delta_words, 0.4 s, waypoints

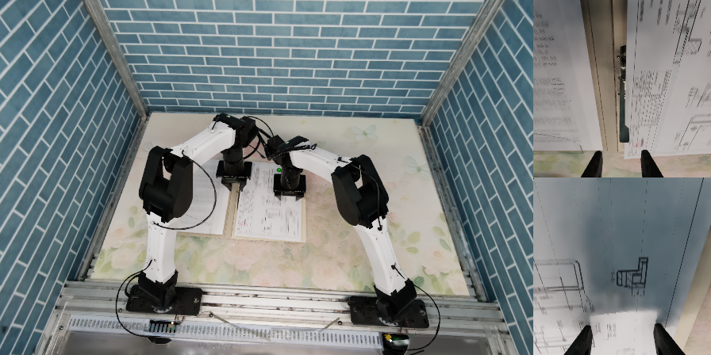R 63 886 526, 0 100 -2, 100 0 -5, 49. L -105 815 521, -2 99 -13, 100 1 -6, 31. Camera 906, -1 82 57, 100 1 0

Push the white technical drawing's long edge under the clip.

R left 2 down 3 near 2 cw 1 open 1 L close 1
